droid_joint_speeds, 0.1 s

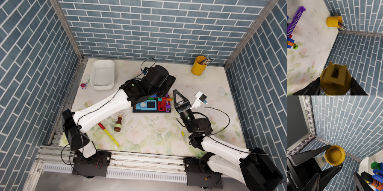R joints 40 65 17 69 8 64, 277 -105 306, 80 49 35, 47 -17 -86, 54. L joints -53 96 98 -32 -7 -95, 316 -77 335, 61 -61 -50, 36 -35 86, 45. Camera -107 35 911, 51 2 -86, 7 -100 2

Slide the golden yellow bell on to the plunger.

[-0.01, -0.01, 0.00, -0.02, -0.01, 0.00, 0.40, 0.00, 0.00, 0.00, 0.00, 0.00, 0.00, 0.62]
